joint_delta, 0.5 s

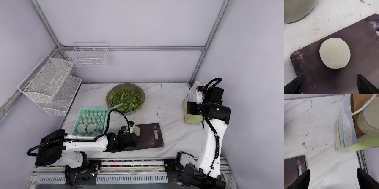R joints -22 63 85 -75 -7 -14, 243 -369 299, 61 -8 -79, -10 -99 2, 79. L joints -74 84 46 -24 -32 -44, 171 14 75, 60 -24 -76, -38 -93 -1, 84. Camera -131 -60 876, 64 -1 -77, -1 -100 0

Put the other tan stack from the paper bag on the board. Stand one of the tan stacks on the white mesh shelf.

R340628627470373360501 L486538518526458478501
